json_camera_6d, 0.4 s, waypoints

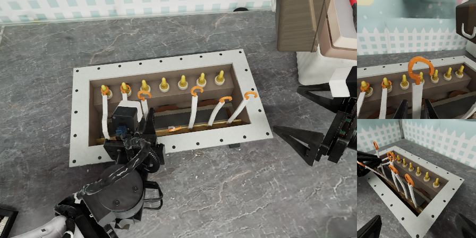R 201 -16 403, -76 -36 55, 60 -72 36, 93. L -67 -9 458, 10 -84 53, 99 8 -7, 21. Camera 565, 1 -42 -91
{"right": {"position": [0.201, -0.016, 0.403], "rotation": [-0.264, -0.595, -0.759, 0.599, -0.718, 0.355], "gripper": 0.093}, "left": {"position": [-0.067, -0.009, 0.458], "rotation": [-0.014, -0.539, -0.842, 0.995, 0.079, -0.067], "gripper": 0.021}}

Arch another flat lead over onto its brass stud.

{"right": {"position": [0.201, -0.015, 0.403], "rotation": [-0.263, -0.596, -0.758, 0.598, -0.718, 0.356], "gripper": 0.093}, "left": {"position": [-0.064, -0.012, 0.460], "rotation": [0.003, -0.525, -0.851, 0.994, 0.094, -0.054], "gripper": 0.000}}
